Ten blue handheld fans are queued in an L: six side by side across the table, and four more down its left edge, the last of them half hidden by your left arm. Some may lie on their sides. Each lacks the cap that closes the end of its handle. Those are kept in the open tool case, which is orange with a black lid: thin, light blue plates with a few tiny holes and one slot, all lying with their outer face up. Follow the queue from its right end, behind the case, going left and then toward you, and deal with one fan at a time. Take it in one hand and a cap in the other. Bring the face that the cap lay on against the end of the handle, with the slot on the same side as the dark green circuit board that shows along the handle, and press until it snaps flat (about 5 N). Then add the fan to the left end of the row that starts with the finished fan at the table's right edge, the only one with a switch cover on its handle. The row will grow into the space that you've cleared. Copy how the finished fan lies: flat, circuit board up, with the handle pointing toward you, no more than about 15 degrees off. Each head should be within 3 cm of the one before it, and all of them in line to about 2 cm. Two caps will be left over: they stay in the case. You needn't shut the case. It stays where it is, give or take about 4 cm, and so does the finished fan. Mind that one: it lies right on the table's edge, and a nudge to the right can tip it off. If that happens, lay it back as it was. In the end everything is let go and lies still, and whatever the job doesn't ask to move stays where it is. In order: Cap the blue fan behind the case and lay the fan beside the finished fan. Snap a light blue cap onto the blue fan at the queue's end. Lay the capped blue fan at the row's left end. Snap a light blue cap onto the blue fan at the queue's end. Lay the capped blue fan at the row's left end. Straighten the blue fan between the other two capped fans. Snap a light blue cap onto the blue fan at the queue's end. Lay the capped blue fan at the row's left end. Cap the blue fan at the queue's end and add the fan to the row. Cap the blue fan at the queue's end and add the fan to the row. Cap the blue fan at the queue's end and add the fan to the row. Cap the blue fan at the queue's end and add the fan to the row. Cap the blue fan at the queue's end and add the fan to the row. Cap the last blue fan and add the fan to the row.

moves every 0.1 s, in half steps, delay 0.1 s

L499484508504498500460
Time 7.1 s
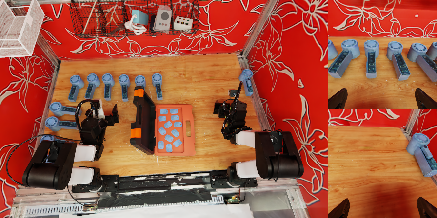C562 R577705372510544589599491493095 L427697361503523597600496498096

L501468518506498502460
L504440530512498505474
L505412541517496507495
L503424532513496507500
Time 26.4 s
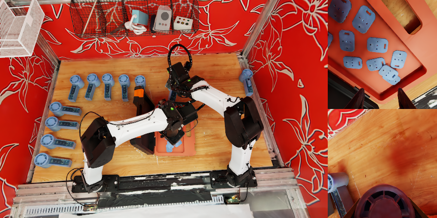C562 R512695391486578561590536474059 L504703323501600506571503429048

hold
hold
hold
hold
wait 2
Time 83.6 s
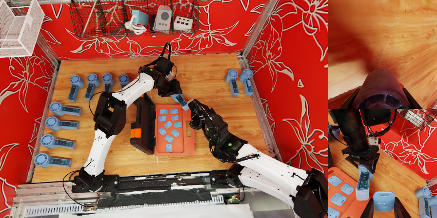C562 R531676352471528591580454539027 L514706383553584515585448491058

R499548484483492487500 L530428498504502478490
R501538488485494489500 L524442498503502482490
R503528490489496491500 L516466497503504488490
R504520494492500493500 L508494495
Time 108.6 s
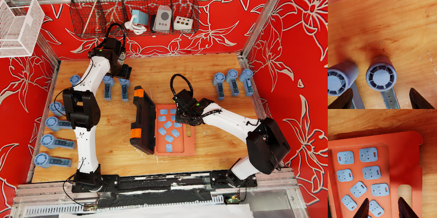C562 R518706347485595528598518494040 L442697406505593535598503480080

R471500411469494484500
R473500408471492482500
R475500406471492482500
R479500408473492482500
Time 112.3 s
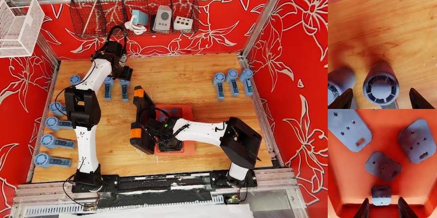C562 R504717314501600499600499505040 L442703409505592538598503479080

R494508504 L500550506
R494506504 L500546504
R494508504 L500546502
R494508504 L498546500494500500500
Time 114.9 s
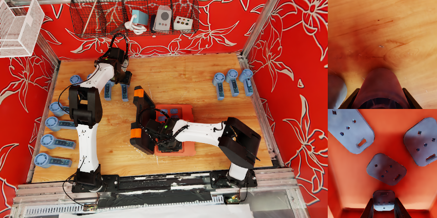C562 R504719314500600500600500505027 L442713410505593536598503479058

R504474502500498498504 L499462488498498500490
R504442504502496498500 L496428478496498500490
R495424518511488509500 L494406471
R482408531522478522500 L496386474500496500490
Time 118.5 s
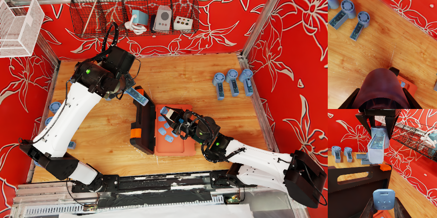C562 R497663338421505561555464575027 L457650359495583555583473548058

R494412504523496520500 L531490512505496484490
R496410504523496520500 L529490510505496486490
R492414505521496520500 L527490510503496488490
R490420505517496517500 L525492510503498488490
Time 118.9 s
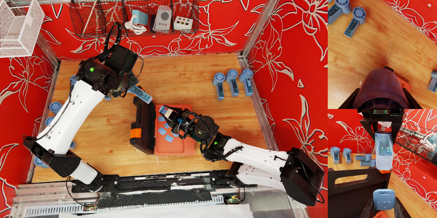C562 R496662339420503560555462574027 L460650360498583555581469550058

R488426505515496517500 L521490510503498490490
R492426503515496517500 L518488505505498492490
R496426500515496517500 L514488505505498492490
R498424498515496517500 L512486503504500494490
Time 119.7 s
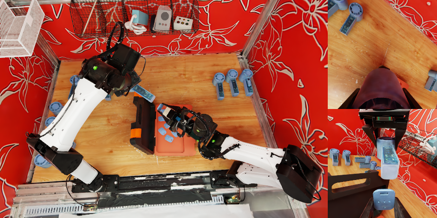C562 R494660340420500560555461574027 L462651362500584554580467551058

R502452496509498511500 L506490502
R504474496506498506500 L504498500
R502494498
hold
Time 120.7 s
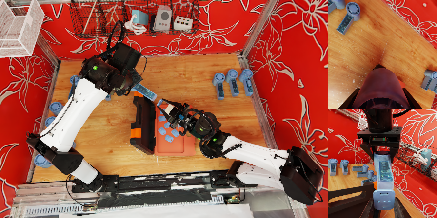C562 R494652340419492559557461572027 L464650362501583556579465551058

R500506500
R500504500500502500490
R500504500
R500504500500500500504
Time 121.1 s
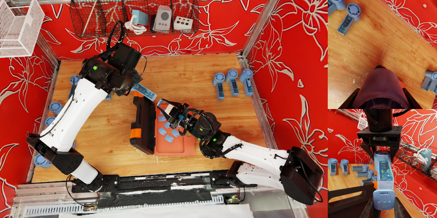C562 R494652340419492559557461572027 L463650362501583556579465551058

R499506508
R497508512498498500490
R495508516498496500490
R493508513498494500504
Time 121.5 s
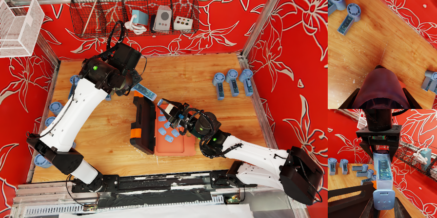C562 R494653341420493559557461572027 L463649362501583556579465551058

R487500511500494502500
R481492509500494504490
R483486507502496504490
R488486505502498506504
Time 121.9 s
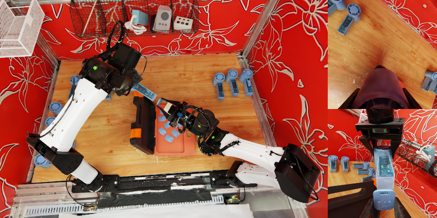C562 R493655342418495558555460574027 L463649362501583556579465551058

R494488504
R494490504500498504490
R494492504
R494492502500498504504
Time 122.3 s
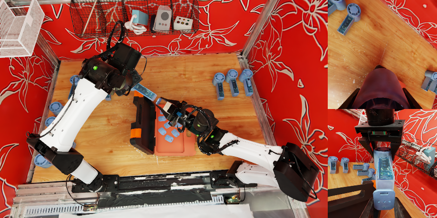C562 R492654343418494557555460574027 L463649362501583556579465551058

R496496504
R498498502500500502490
hold
R500496500500500502504
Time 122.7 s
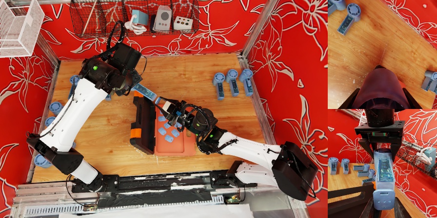C562 R492654343418493557555461574027 L463649362501583556579465551058

hold
R500498500500500500490
hold
R500500500500500500504
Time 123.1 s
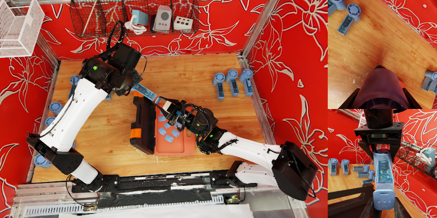C562 R492653343418493557555462574027 L463649362501583556579465551058

hold
R502502500500500498490
hold
R498504504498500498504
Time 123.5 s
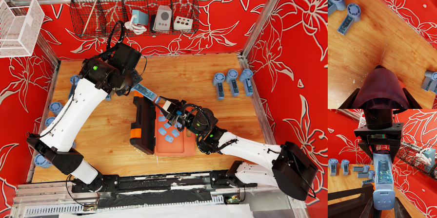C562 R492653343418492557555462574027 L463649362501583556579465551058

R493506508
R489504509498500498490
R487506511
R487504509498500498504
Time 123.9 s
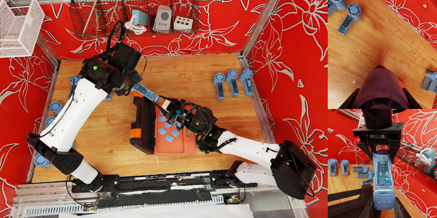C562 R491653344418493557555462574027 L463649362501583556579465551058

R487504509
R483502513498502498490
R477500516
R472500522498502498504 L504502498
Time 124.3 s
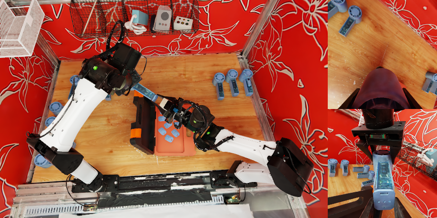C562 R489653345418493556554462575027 L462649362498582557579466551058

R472498524 L510502497498504494490
R470496526500502498490 L519504491497508492490
R470496526 L525506488495510492490
R466496525502498500504 L531506486495512490490
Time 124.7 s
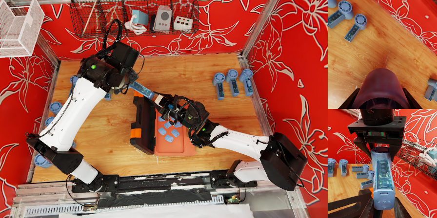C562 R485653349418495557554462575027 L459648364493580559577467554058

R466496525504496502500 L533508483493514489490
R475494518504496502490 L542510479491516487490
R481494511 L550512476489518485490
R488494505502500500504 L556514472487522483490
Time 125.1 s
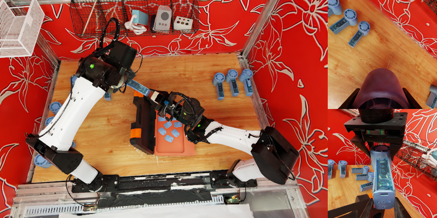C562 R482653352417494556553462576027 L455647366488579561576468556058

R490494505 L558514472487522483490
R490494505 L558514472487522483490
R490492505 L558514472487522483490
R498494498 L556514472487522483490
R505494492502502500500 L558514472487522481490
R513494485502504502500 L558514472487522481490
R522494480 L558514472487522483490
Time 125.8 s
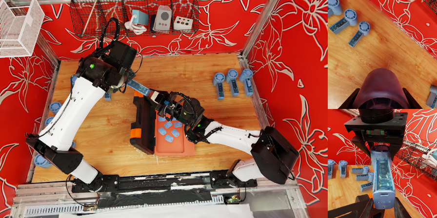C562 R482653352417494556553462576027 L456648366489579561577468556058

R520496481 L554514472487520483490
R517496483 L546512476489516485490
R515498485 L536512479491514487490
R515498483 L534510481491512487490
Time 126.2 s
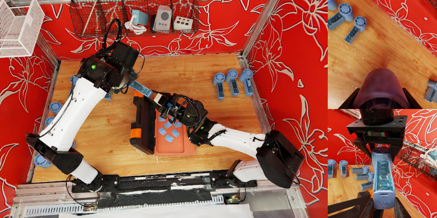C562 R485653349417494556554462575027 L459648364493580560578467554058

R513498485 L527510484491512489490
R511498485 L521508486493510491490
R511498485 L517506487492508493490
R511500485 L513504489494508494490
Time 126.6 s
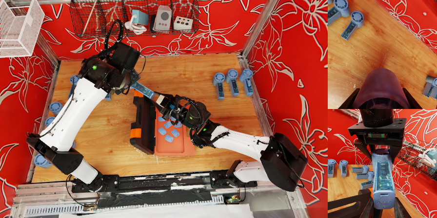C562 R487653348418494556554462575027 L461649363496581558578466552058

R511498487 L511504491496506496490
R509500489 L507502492496504498490
R505500492 L502500494
R503498492 L500498494
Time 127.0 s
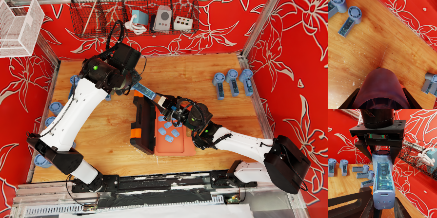C562 R488653347418494557554462575027 L463650363499582557578465551058

R502498494 L498498494
R502498494 L498498494
R502498494 L498498496
R502498494 L498498496
R502498494 L498498496
R502498494 L498498496
R502498494 L498498496
R502498494 L498498496
R502498494 L498498496
R502498494 L498498496
R502498494502502502534 L498498496
R502498494502502502534 L498498496
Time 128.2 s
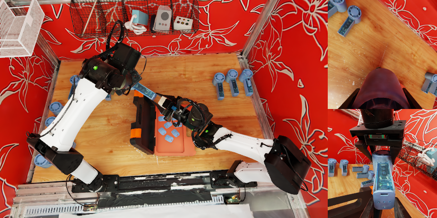C562 R488653347418494556554462575033 L463650363500582557578464551058

R502498496502502502522 L496498494
R506496502 L493502489496502504490
R508496503 L493502489496502504490
R506496502 L493502489496502504490
R497494510493510491500 L493502489496502504490
R489492517485516481500 L493502489496502504490
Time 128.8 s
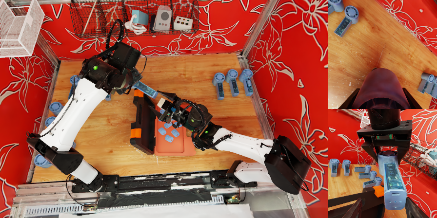C562 R487653345417494555553462576060 L464649364501581559577462551058

R480492527478522470500 L493502489496502506490
R476496528475522464500 L487500493499500508490
R478528524467522455500 L450488524513484515490
R478558524462522449500 L437482537519476518490
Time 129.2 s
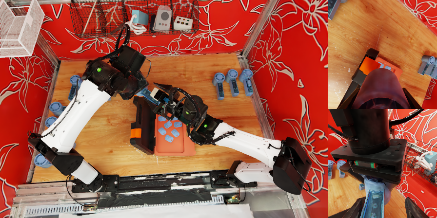C562 R483644349421502561556462574060 L471652357513586549581462545058

R491564517469518457500 L443484534519478520490
R502562506478512468500 L454486528517482519490
R510558499486508479460 L462488525515484517490
R506544496489506485460 L466488523515486515490
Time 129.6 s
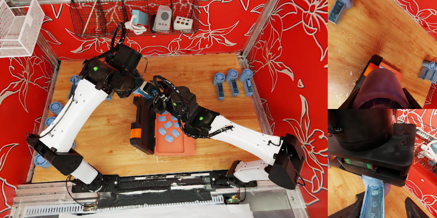C562 R480647351427521564555462575052 L468651359510585551579462548058

R506532500493506489460 L467492517511488515490
R508528503495506492471 L465494513509488517490
R510526505495506492471 L467494511509488517490
R510526505495506492471 L467494511509488517490
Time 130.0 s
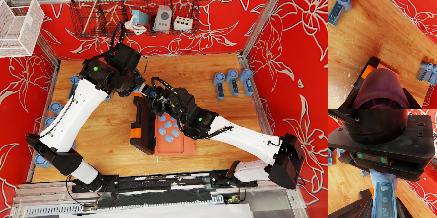C562 R480648350426523564554462576030 L468650360510584553579461547058

R510526505495506492490 L467494511509488517523
R510524505495506492490 L469494514509488515523
R510524505495504492490 L469494514509490515521
R498498500
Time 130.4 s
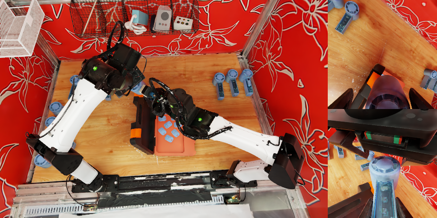C562 R482653351431530566554462575030 L463649362500582557579465551080

R490478497505494510490 L517504493496506496500
R486472495507494511490 L523506492495508492500
R486472495507494511490 L521506492495506492500
R486482503507494513490 L519506491495506492500
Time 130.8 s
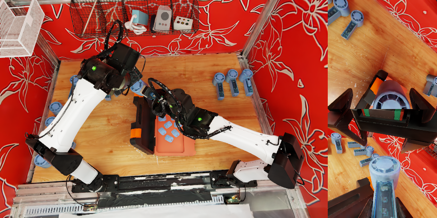C562 R482654352432532566555461574030 L461649363497581558579466551080

R487494513507494513490 L517506493494506494500
R499504532509500515490 L510482475494504496500
R514510553509506519490 L503458458494502500500
R515502545509506517490 L497452460
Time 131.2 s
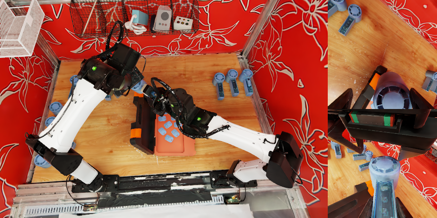C562 R482655354430526567557463574030 L463648360501583556579466550080

R526488548508510523490 L479470490496492504500
R540482549508516525490 L460504519491486509500
R552482554506520527490 L455514539491482511500
R558492557504522524490 L448532554489482513500
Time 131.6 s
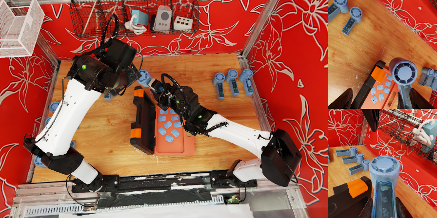C562 R488656363434518572565466568030 L461641358501583556579465551080

R558500555502522522490 L445544560487484515500
R558510551501522518490 L443550560487486517500
R558522549497524516490 L447554560485488515500
R558530549495524514490 L447558558485492515500
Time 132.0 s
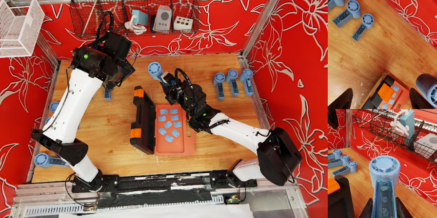C562 R498658372442513580575472559030 L453647366491586550575473560080

R557532547495524512490 L449556556485494513500
R559540545493524511490 L452562554485496513500
R561542543491524509490 L453568557483498511500
R559542541491524509490 L458568555483500509500
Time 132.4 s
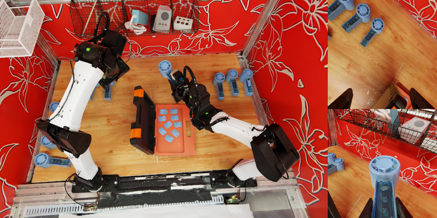C562 R508665379451515586583478551030 L445656373484589542574483565080

R559546539491524509490 L456576555481502509500
R561548537491524509490 L458578553481506507500
R559550535491524509490 L462578549482508505500
R562548533491524509490 L464582549482512505500
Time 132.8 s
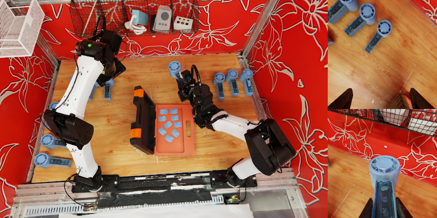C562 R518674384461519590589484542030 L438666379481592533575492566080

R562548531491524509490 L466588549480514502500
R562548529493524508490 L468590550480516502500
R564548529493524510490 L468590554484522501500
R566548527493524510490 L471584560488526499500
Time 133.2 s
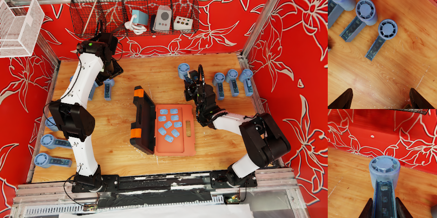C562 R527682389471523593594489532030 L432677385481595525578499562080

R566544527493524510490 L473576562492528499500
R566540525497526512490 L472568574500532500500
R568540525499526512490 L469558586508534501500
R566540523499524512490 L469542592514534499500
